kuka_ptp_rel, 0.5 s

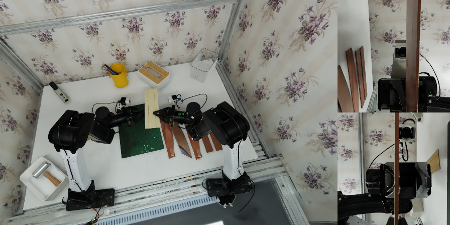R joints 24 117 39 77 -50 91, 333 -4 140, 25 97 -1, -1 -1 -100, 2. L joints -14 122 41 81 61 -90, 359 58 120, 25 -97 -1, 1 0 100, 28. Camera -96 -36 877, 50 -3 -86, -9 -100 -1

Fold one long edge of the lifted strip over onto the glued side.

R: GRIP(0.0)
L: PTP_REL {A1 0.08, A2 -0.15, A3 -0.05, A4 -0.07, A5 0.08, A6 0.00}
L: GRIP(28.0)
